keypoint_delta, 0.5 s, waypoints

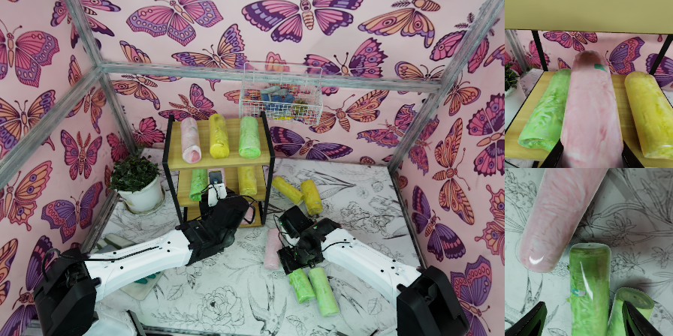R 152 796 335, -6 98 17, 94 0 34, 69. L -83 634 474, -15 28 95, 99 -2 16, 39. Camera 882, 2 75 67, 100 -3 0

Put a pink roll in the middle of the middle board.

R507540508504500501496500498 L501533536504506495523503504
